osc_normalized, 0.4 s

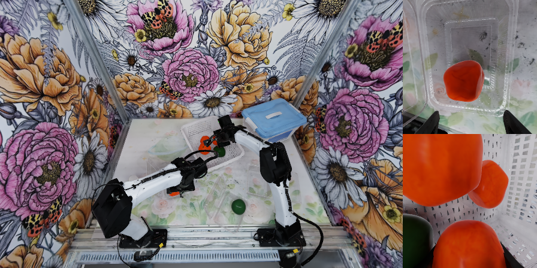R 506 -48 69, 47 28 -84, 79 29 54, 55. L 196 159 101, 20 24 -95, 21 -96 -20, 75. Camera -133 58 886, 64 -1 -77, -1 -100 1

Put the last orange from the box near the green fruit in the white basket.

[0.011, 0.009, -0.105, 0.017, -0.021, 0.003, -0.72, 0.058, 0.092, -0.286, -0.002, 0.000, 0.000, -0.58]
